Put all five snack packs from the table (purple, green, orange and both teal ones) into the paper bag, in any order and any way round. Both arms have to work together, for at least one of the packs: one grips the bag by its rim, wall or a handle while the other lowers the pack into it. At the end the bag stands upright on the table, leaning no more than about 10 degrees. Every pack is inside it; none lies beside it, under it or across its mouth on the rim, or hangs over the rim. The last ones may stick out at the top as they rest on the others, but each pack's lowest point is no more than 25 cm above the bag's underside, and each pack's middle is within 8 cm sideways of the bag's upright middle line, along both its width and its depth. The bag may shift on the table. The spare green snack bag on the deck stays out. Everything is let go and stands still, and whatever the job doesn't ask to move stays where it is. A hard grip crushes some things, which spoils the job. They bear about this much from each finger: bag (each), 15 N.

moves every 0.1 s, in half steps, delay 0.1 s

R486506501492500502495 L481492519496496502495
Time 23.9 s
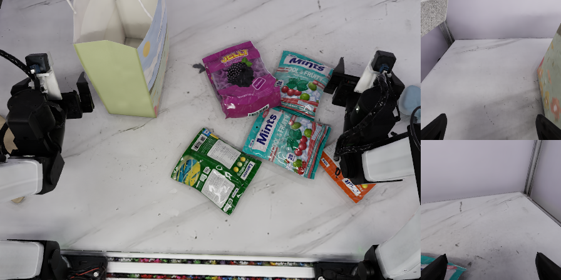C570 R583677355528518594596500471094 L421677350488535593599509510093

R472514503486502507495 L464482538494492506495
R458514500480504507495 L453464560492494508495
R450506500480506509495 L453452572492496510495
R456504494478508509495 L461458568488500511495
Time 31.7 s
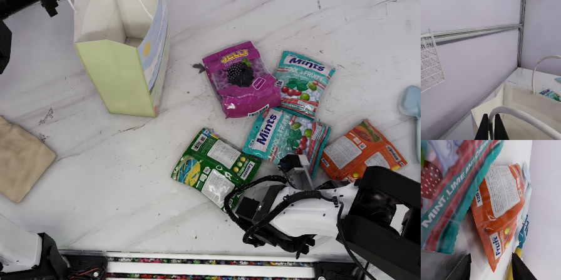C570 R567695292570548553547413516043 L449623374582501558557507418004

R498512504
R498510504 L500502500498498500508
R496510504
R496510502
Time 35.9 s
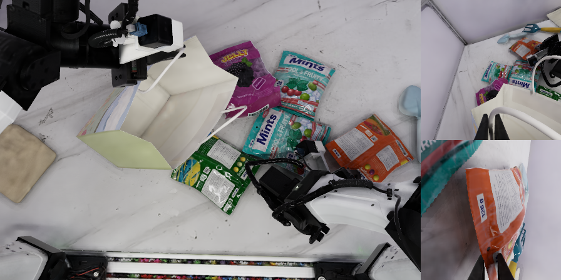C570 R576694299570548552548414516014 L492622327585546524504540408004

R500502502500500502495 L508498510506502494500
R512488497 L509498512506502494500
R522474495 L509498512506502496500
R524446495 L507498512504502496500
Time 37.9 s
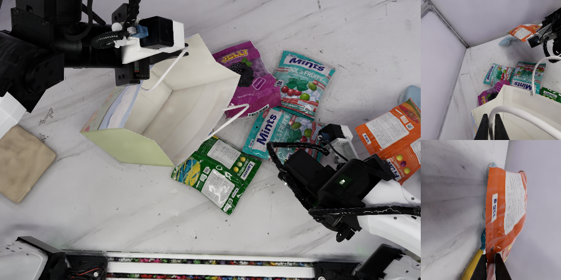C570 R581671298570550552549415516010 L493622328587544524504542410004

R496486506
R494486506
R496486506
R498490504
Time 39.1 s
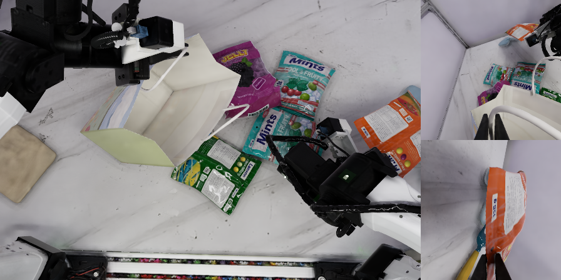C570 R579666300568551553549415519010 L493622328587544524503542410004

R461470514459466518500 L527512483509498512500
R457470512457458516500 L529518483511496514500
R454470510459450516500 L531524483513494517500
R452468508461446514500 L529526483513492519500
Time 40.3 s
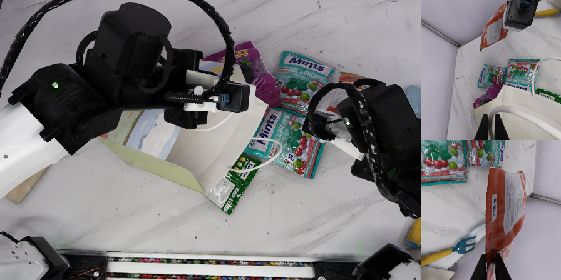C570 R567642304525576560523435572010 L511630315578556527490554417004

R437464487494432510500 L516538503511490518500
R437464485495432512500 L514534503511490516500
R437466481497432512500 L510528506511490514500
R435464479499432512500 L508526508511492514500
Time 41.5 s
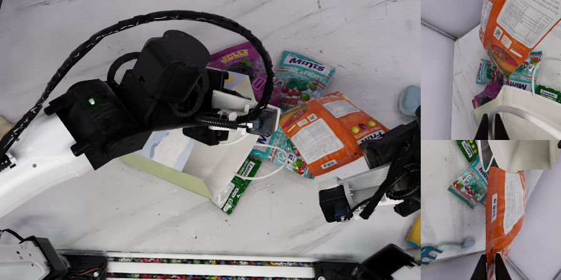C570 R554629291479580556458440568010 L516636313571562534487559420004

R414492468495428520500 L498508504
R411496472493428520500 L498504502
R406506496491436522500
R401516517491442522500
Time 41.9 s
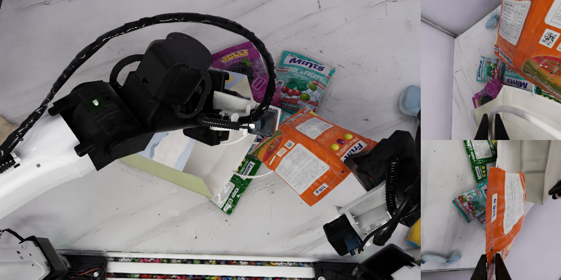C570 R548630286464582545440443556010 L515637314570562535487559420004

R402528537489454525500
R400534549491460526500
R402538553493468528500
R404538555493472530500
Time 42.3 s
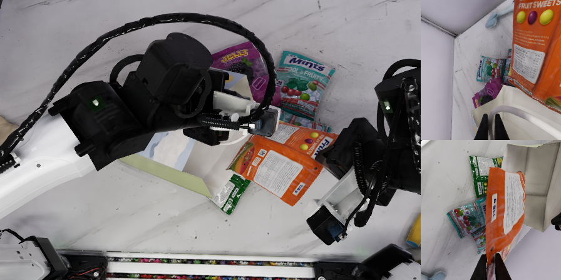C570 R540637291459586531430448550010 L515637314570562535487559420004

R406540552493476530500
R408538546495478532500
R408540544497480532500
R412538538497480530500
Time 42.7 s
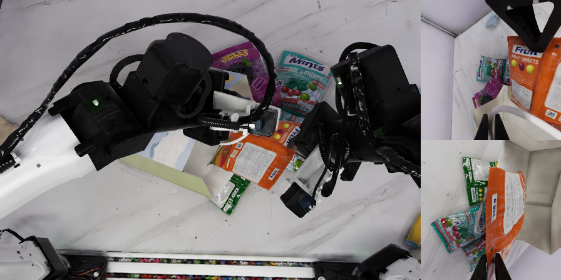C570 R532647299456587524429450549010 L515637314570562535487559420004

R421522528497482530500
R425516520499482530500
R431514513499482530500
R432516509497482528500
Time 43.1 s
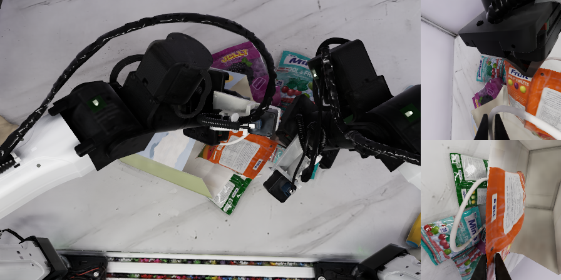C570 R527653305453586523429449548010 L515637314570562535487559420004

R436516507495482526500
R442506503495484526500
R446504499497484526500
R448504496497484526500
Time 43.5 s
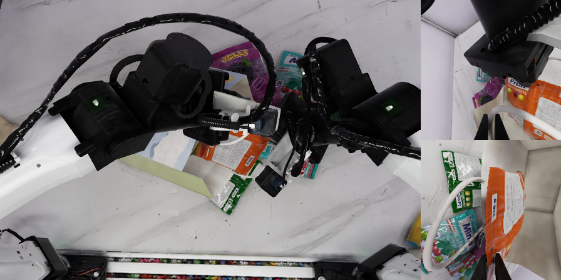C570 R524656307452585522429448547010 L515637314570562535487559420004

R446508497495484524500
R446510497495484524500
R446508497495484524500
R452504492495484524500
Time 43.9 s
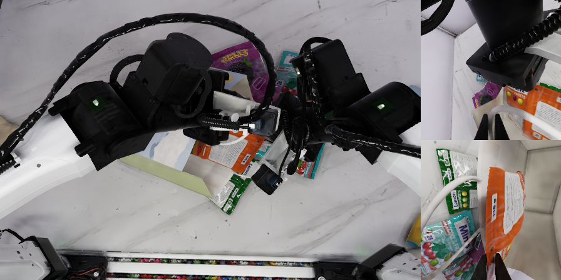C570 R523658308451584522429447546010 L515637314570562535487559420004

R455498490493486524500
R457496488493486522518
R457496488493486522518
R459496488493486522511
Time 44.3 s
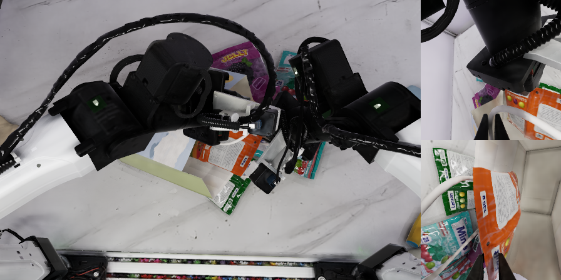C570 R522658309450584522429445545021 L515637314570562535487559420004

R465498486493488518500
R475502483493490514500
R483502483492492510500
R489500488494494506500 L502496500
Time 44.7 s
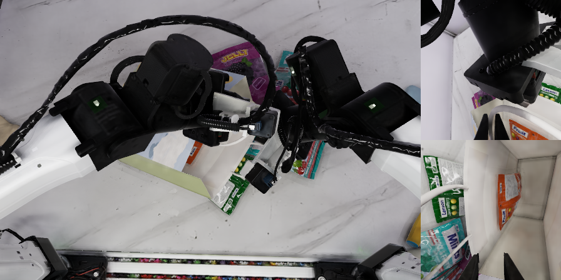C570 R518658309443580519431441543027 L515638314569563535487559420004

R496500492496496504500 L500496500
R498500496 L502496500
L502496500
L500496500
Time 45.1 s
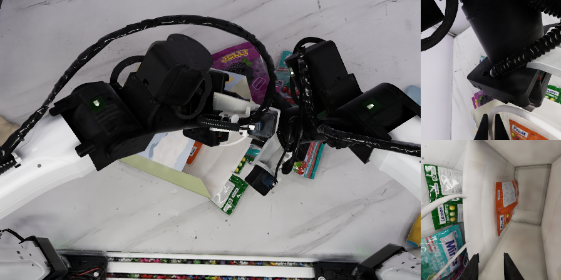C570 R517657307441579516432440542027 L515638314569563535487559420004

L500496502
L500496500
L502496500
L500496500
L500496500
L500496500
L502496500
R522480493496508500500 L502496502
R541460486492514500500 L500496500
R559442483486522503500 L502496500
R567424485486528507500 L500496500
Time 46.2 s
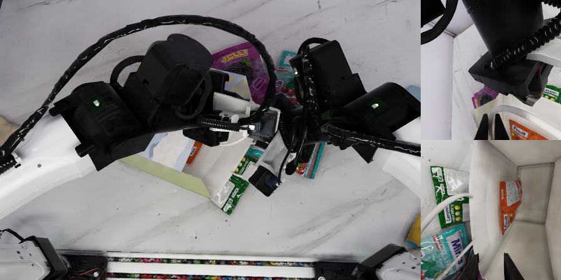C570 R520657307442580516433442546027 L515638314569563535487559420004

R558444497482536511500 L500496500
R548476508479540513500 L500496500
R539500514473544513500 L500496500
R537510518471546515500
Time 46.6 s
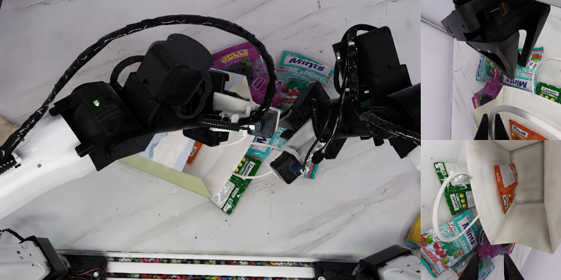C570 R530650309443579522444443560027 L515638314569563535487559420004

R535518514469546515500
R533522514467546518500
R529520517469546517515
R525520517469546519515 L500496500
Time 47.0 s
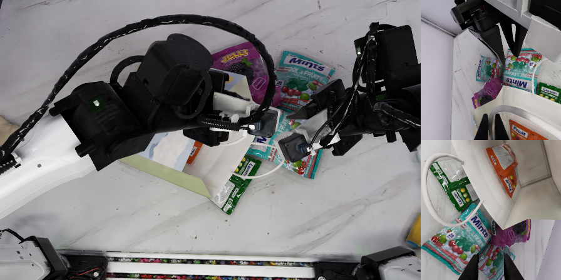C570 R536653311444579524463450579030 L515638314569563535487559420004

R523520517469546519508 L498494502
R521520515467546522500 L496492502
R519520513467544522500 L492490504500502498500
R519522511467544524500 L488490507500502496500
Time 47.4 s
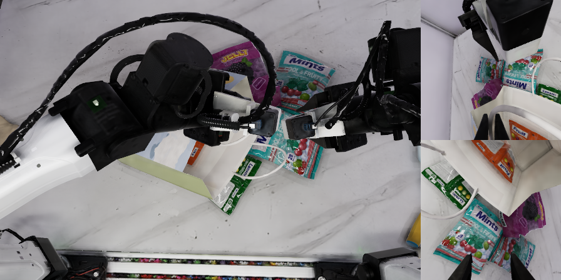C570 R541657314444579524485462591041 L516637313570562534488558420004

R516522509467544524500 L482490511498502496500
R516520509467544524500 L480486511498500496500
R514518509467542524500 L478486511498500496500
R514518507467542526500 L476486511498502496500
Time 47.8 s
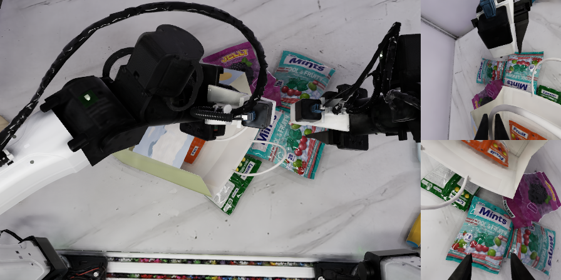C570 R545662315443579524508477597041 L514635315572560533490557418004

R514520505465542526500 L472486511498502494500
R512520503465542526500 L472484511498502494500
R510518504465542526500 L472486509498502494500
R510518504465540528500 L472488509498502494500
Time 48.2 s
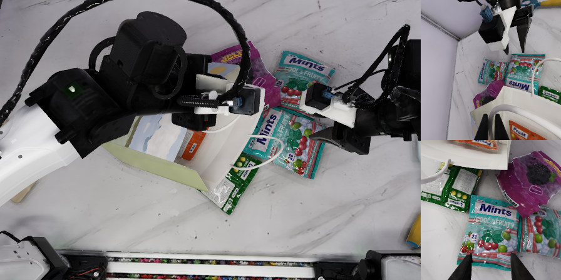C570 R549666315441577523530495595041 L511632317575558532493555417004

R512516503465540528500 L472488509498502494500
R512516503465540528500 L470488509498502496500
R510514500465540528500 L472490509498502496500
R508514500465540528500 L472490509498502496500
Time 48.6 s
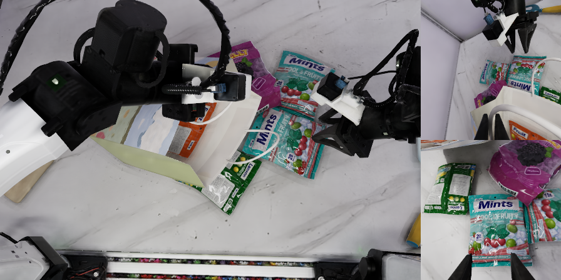C570 R552670315437575522547514587041 L508630319578555530496553415004

R508514500465540528500 L472490509498502496500
R508514500465540528500 L474490509498502496500
R508512500465540528500 L476492507498502496500
R508512500465540530500 L476494507
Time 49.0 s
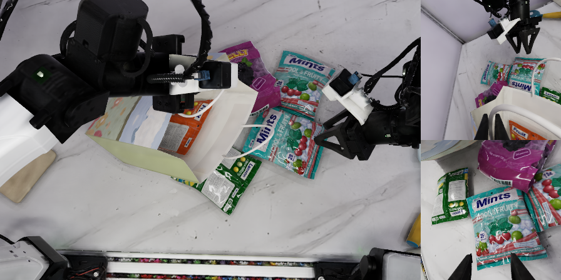C570 R554674315434572522561533572041 L505628321580552529498551414004

R508510500465538530500 L478494505500502498500
R508510498463538530500 L480496503
R508510498463538530500 L484498503500502500500
R508510496463538530500 L486500501
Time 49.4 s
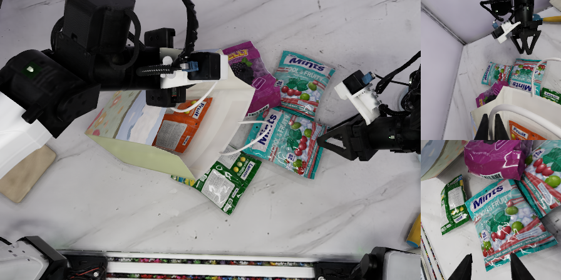C570 R556677314431568523568552552041 L503627322582550528499549413004

R506508496463538530500 L488500501
R506508498465538530500 L490502498
R506506498465536532500 L492502498
R508506498465536532500 L492502498
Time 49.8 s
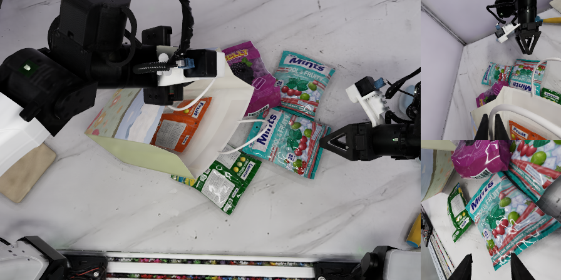C570 R558680313427564524569567529041 L502626323582550528500549413004

R508506498465536532500 L492502498
R506504496465536532500 L492502498
R502500498475526525500 L494502498
R504498498475526525500 L494502500
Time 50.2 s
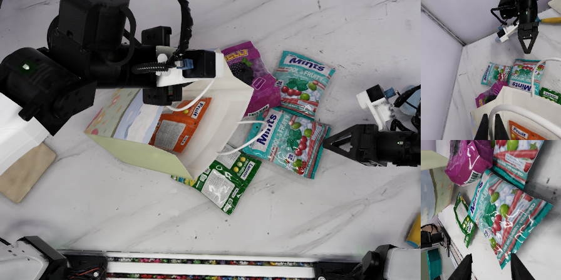C570 R560682312424559526563578505041 L502626322582550527499549413004

R504500498473528525500 L494502500
R506502498473528527500 L496502502
R504502498473526525500 L498500504
R502496500483518519500 L498500504
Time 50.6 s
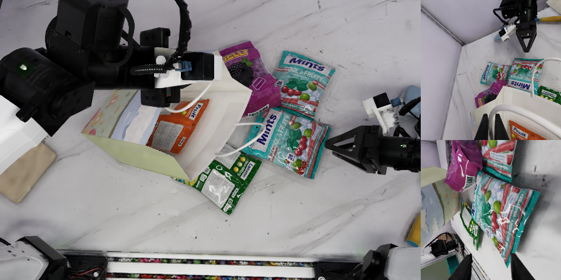C570 R561683311422556529555583488041 L501627322582551526498549413004

R500494502491510514500 L500500504
R498492502494506510500 L500500504
R498492502496504508500 L500500504
R498492502498504506500
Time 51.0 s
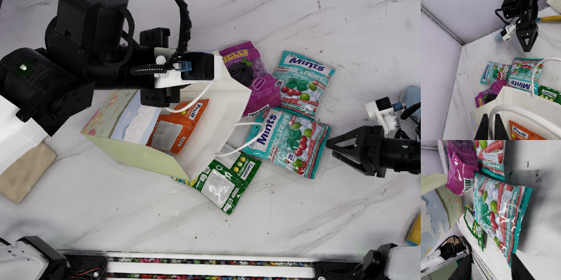C570 R562684311421554529550584481041 L501627322582551527498549413004

R498492502500504506500
R500492502500504506500
R500494500
hold
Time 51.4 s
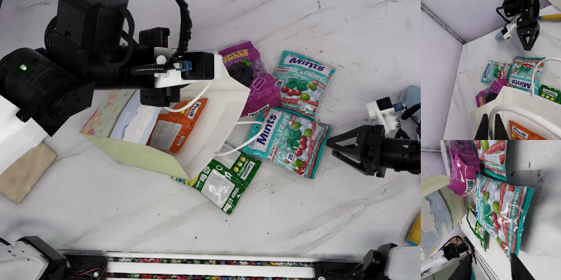C570 R561683311420552530548585480041 L501627322581551528498549413004

hold
hold
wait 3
R498530500
R496560498
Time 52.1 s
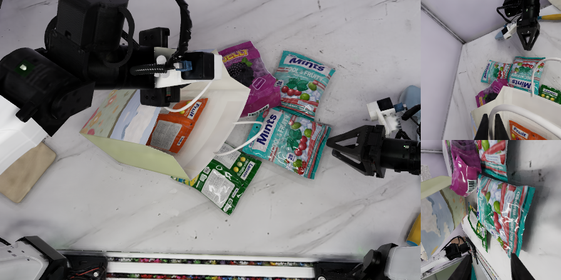C570 R561683311420551531547586479041 L501627322581551528498549413004

R494566498
R494558506
R495542514506498496500
R479528521506498496500
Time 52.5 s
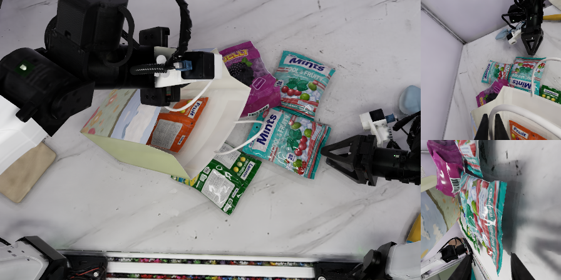C570 R561692310420551531546586477041 L501627322581551528499550413004

R463520522
R453512524
R453504532
R473498531504504498495
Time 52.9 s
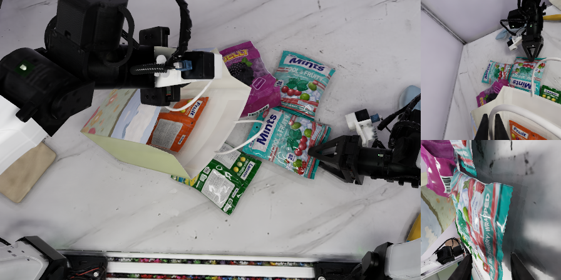C570 R554695311419551528547586478041 L501626322582551528499550413004

R489498529506504498495
R501500522504504496495
R501500514504502496495
R498502510504500496495
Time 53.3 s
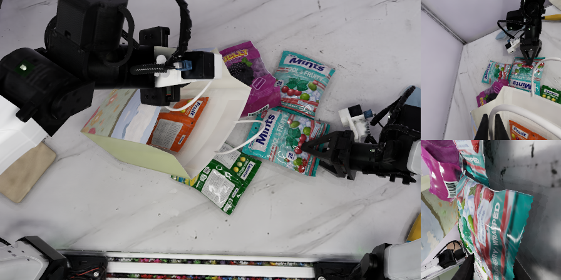C570 R552695313419551530546586478035 L501626322582551528499550413004

R498502510504500496495
R498502508504500496495
R500502506502500496495
R500504504502500496495
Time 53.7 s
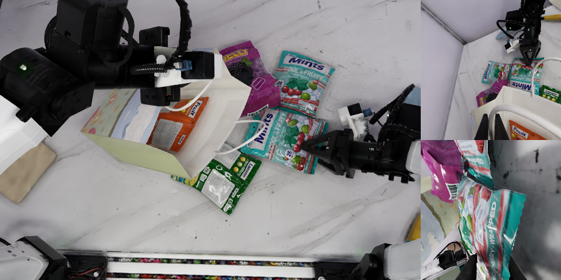C570 R551695314419550531546586478030 L501626322582551528499550413004

R500504502502500496495
R500504502500500496495
R500504500500500496495
R500506498498500496495
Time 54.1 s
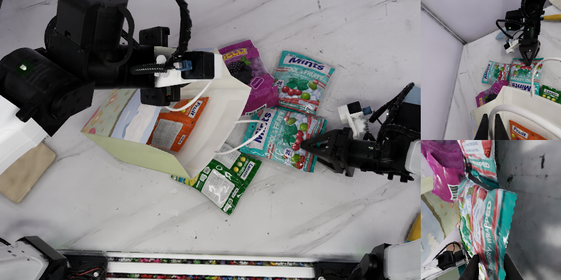C570 R551695315420551531547586480025 L501626322582551528499550413004

R498502498498500500495
R496498498500500502495
R496496500500500504495
R494496500500500504495
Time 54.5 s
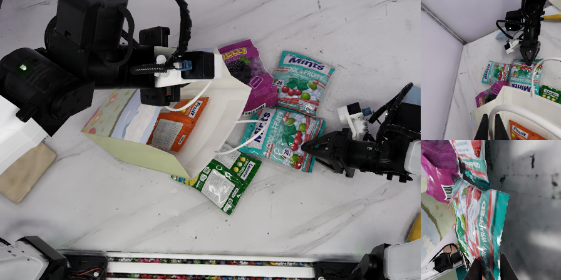C570 R551696315421553531549585478018 L501626322582551528499550413004

R496494502502500502495
R496474502502498502495
R496454502502498502495
R498418502500498502495
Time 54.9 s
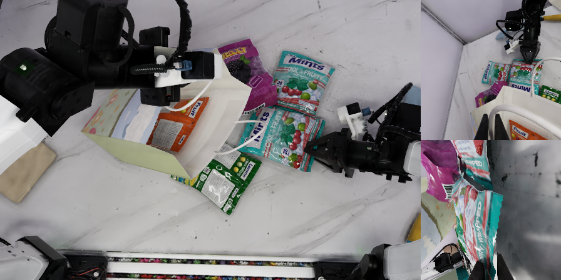C570 R551695314421553531548585479013 L501626322582551528499550413004

R498390502
R498374500
R496372492494500504500
R495416486490500504500
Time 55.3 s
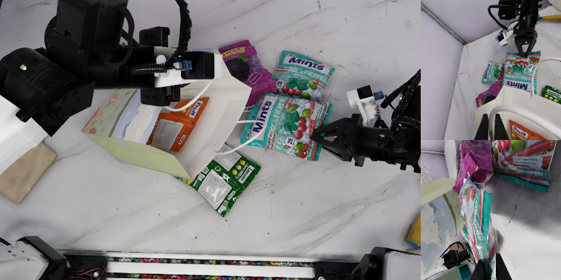C570 R551678317422552534550585483011 L501626322582551528499550413004

R495460484486500507500
R495490484486500507500
R498496492490500504500
R498494498494500504500
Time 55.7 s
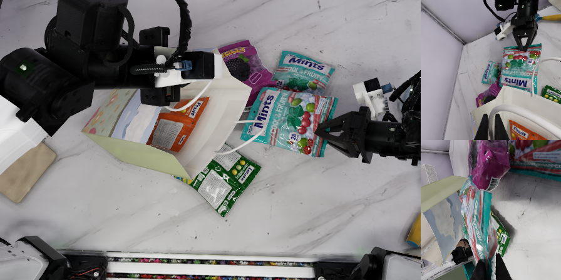C570 R551671315421553532549585481011 L501626322582551528499550413004

R500494500
R500492504
R500492506
R500492506
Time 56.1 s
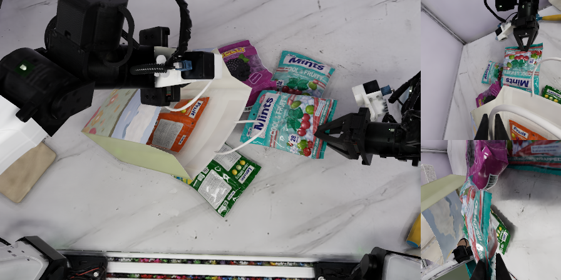C570 R551671314421553531548585478011 L501626322582551528499550413004

R500494502
R500496500
R498496500
R498496500
hold
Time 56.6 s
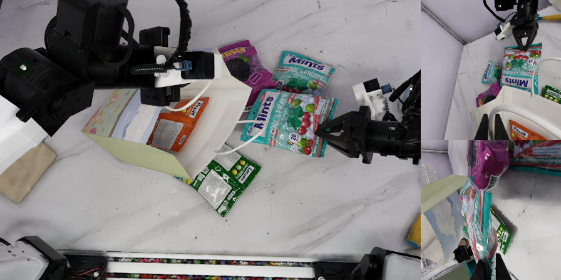C570 R551670315421553531548585478011 L501626322582551528499550413004

hold
hold
hold
hold
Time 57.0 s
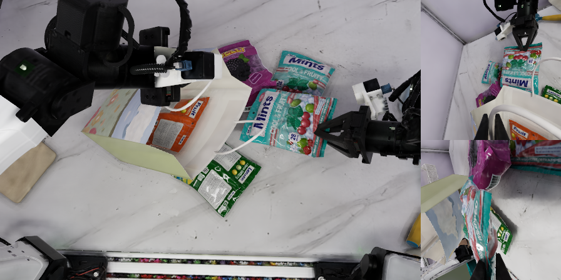C570 R550670315420552531547585478011 L501626322582551528499550413004

R509484512502504490500
R517470521503510482500 L502502500
R531448531505520472500 L508504496502500502500
R539438530504528464500 L514508491504500504500
R535452520501526468500 L512506493504498506500
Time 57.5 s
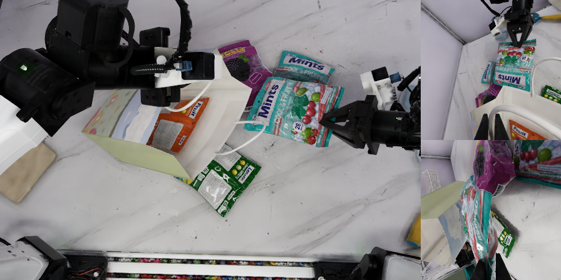C570 R553663319425555536552583480011 L502627322582551528498550413004

R533452512499530470500 L518510491506498508500
R536452506497534470500 L520514491506496510500
R536448504499534470500 L518516493508496510500
R532434497503534474500 L522518493511494512500
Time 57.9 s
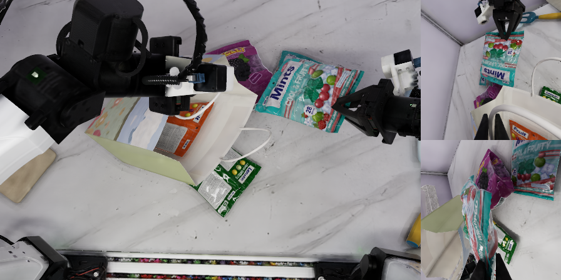C570 R556653321437563546559577475011 L505628319581553527495551414004

R527430487501534476500 L524522493511494514500
R525428477501536478500 L528526491513492515500
R523450483499528482500 L518520499511492512500
R515460471497526486500 L516522505511490514500
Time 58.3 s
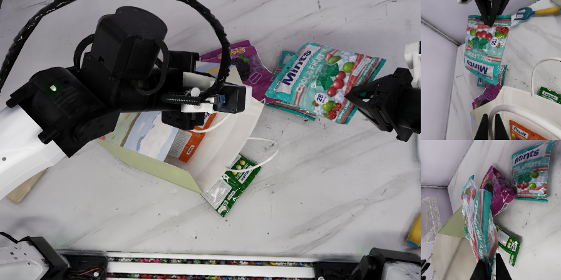C570 R558640319448566555562573471011 L510631315578556528491554417004

R506466458494522490500 L518524509511490514500
R497456444494522490500 L526528505511490516500
R502460458498518490500 L522524505509492512500
R498470454494516492500 L514520509508492510500
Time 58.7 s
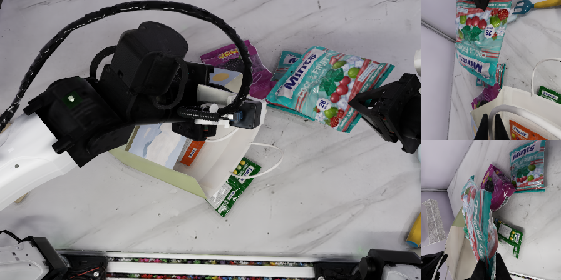C570 R555633312452568555562571466011 L513634313575559531489557419004

R493488446488512497500 L509516514506492508500
R485492433484508497500 L510518510506492510500
R494492448490510496500 L510518510506494508500
R491494446488506497500 L507514512504494508500
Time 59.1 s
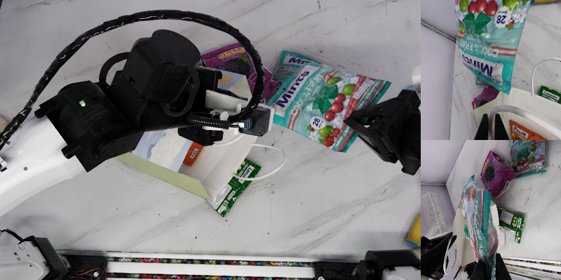C570 R551629302450571550561570462011 L514635312573560532488558420004

R489504444484502497500 L503510514504494506500
R485508447482500497500 L501510514504494504500
R481510443482496497500 L503508514504494504500
R477512441482492497500 L503508512504494504500
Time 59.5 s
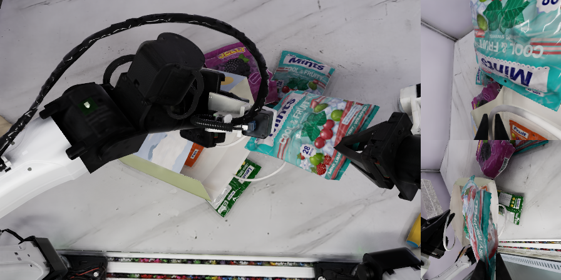C570 R546629292446574540562567459011 L515636312572560533488559420004

R466522464484492497500 L502508510502496504500
R459530486486492497500 L502504506
R459540522492498496500 L500502504
R458550554494504494500
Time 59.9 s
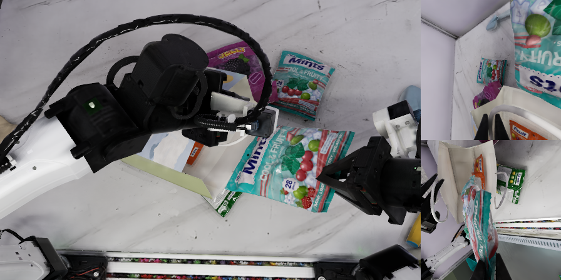C570 R538631282440576525565565461011 L515637313571561535488559420004

R453556574500508494500
R448554583506508498500
R448552579512506499500
R448548579516508501500
